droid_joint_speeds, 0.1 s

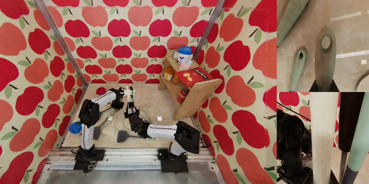R joints 65 86 43 42 51 0, 284 12 266, 96 26 -2, 26 -97 0, 18. L joints -26 121 96 -66 -3 -14, 362 132 63, 2 6 -100, -22 -97 -6, 16. Camera -129 -48 903, 64 -1 -77, -1 -100 0

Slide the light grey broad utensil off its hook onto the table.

[0.01, 0.10, -0.08, -0.36, -0.01, 0.10, 0.94, 0.00, 0.06, -0.11, 0.18, 0.00, 0.00, 1.00]
